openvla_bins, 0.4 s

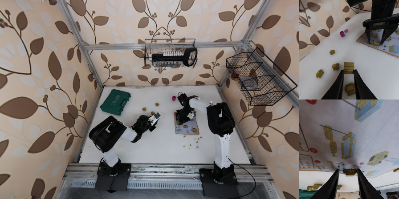R 223 171 967, -22 69 69, 30 72 -62, 42. L 45 142 916, 60 -27 75, 63 75 -23, 24. Camera 881, -4 -63 -78

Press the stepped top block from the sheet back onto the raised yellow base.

128 128 128 128 128 128 0 128 128 128 128 128 128 1
